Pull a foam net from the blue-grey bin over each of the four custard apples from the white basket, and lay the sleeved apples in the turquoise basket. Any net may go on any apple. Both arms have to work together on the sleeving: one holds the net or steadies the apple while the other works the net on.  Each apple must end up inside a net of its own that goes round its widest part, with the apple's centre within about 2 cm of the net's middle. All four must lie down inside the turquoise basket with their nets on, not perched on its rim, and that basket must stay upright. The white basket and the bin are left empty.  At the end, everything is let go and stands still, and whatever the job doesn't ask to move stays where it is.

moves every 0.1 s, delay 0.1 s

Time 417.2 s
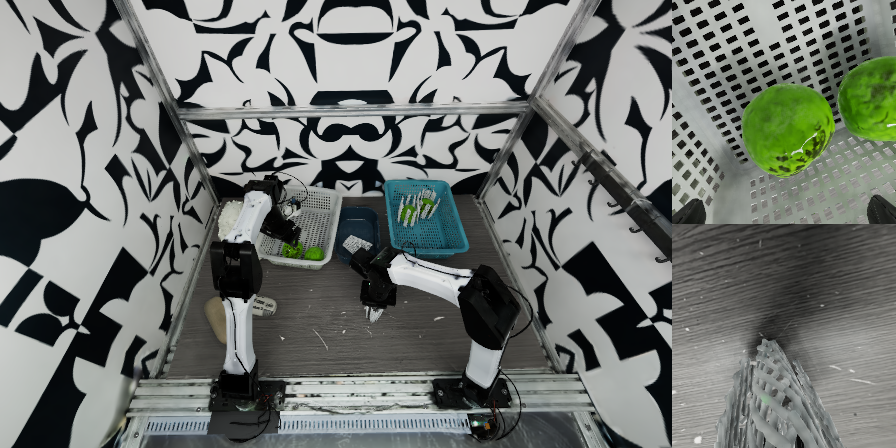C551 R531716343500600499598500482012 L456708394514599497586487451087

R505471500500499503500 L505539500
R514462501501495509500 L506534502
R522456501501492515500 L507533503
R522465501501493513500 L505526502
R525475497500490514500 L504518502
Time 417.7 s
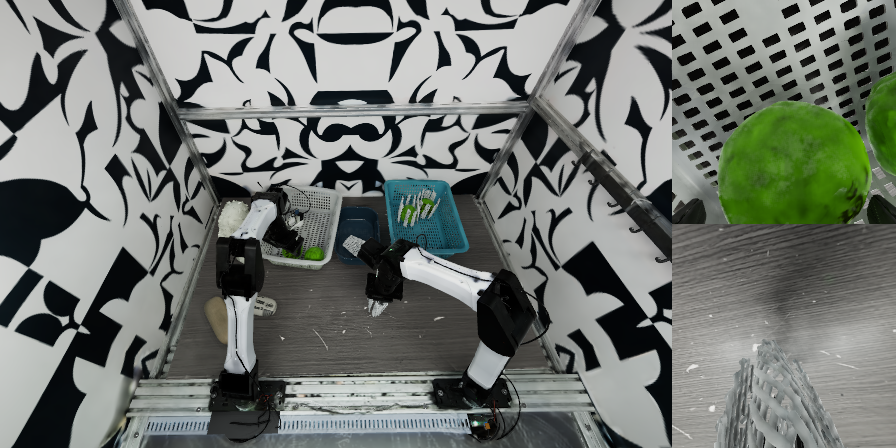C551 R536703346488599502598512484012 L457718394514599496586486450087

R526484495499487516500 L503511501
R529483494499484520500 L502509499
R529476499501484523500 L502509497
R515481497502486518500 L502509496
R512485493501485517500 L502507496
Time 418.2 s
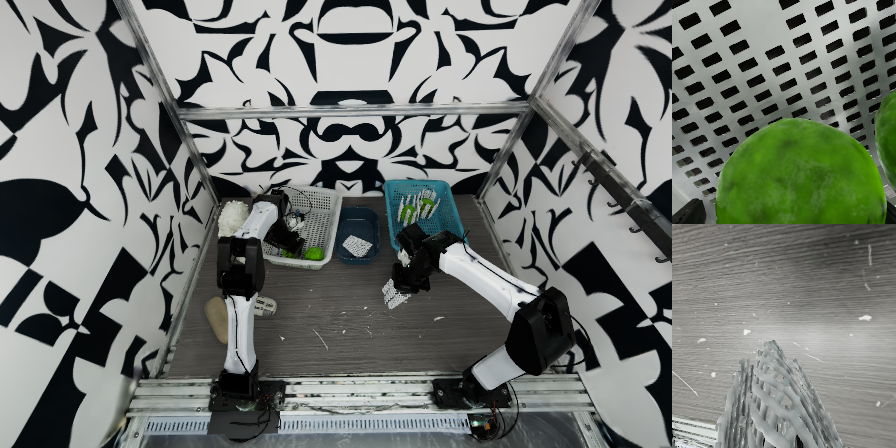C551 R548695347467594499594533494012 L457720394514599497586487450087

R511488491500485516500 L501505498
R514486493500487516500 L500503499
R510488494501490512500 L499502500
R505488492502490511500
R504488493502491511500
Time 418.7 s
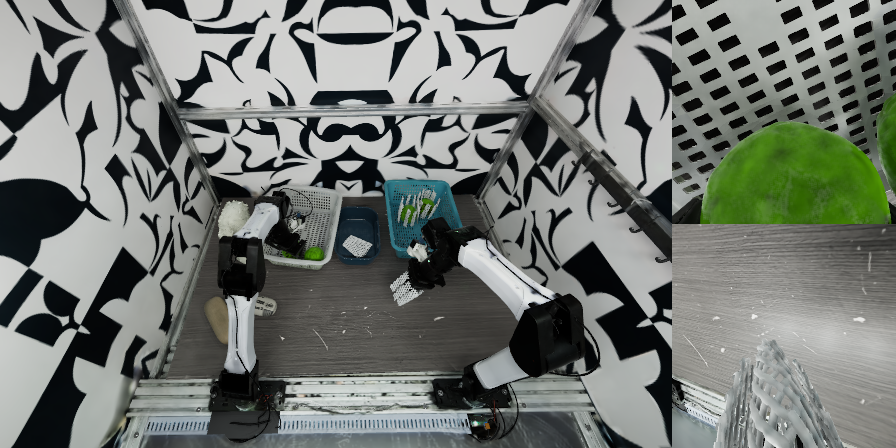C551 R553693347455589493589545503012 L458721394513599497586487451087

R505487495503492511500
R506486497503494510500
R504486497503494510500
R503486498503494510500
R503485499503494510500
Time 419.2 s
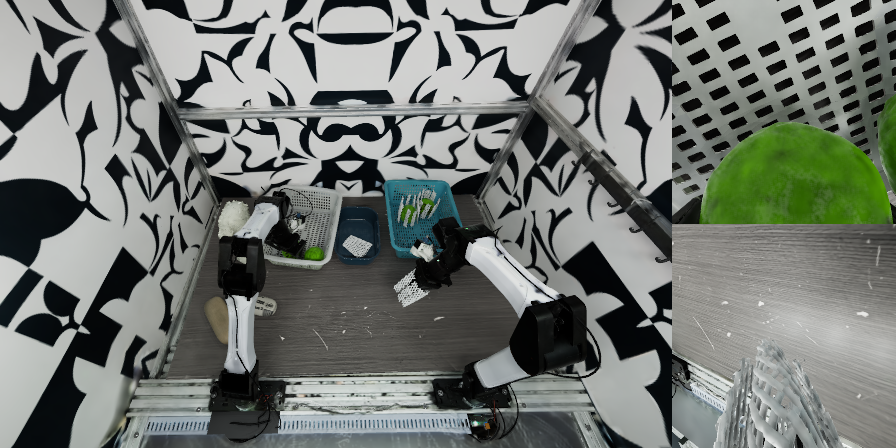C551 R556691346449586491585552507012 L458721394513599497586487451087

R502487499503495509500
R500490499503496507500
R498494498502497505500
R497495499502498504500
R497495499501498504500
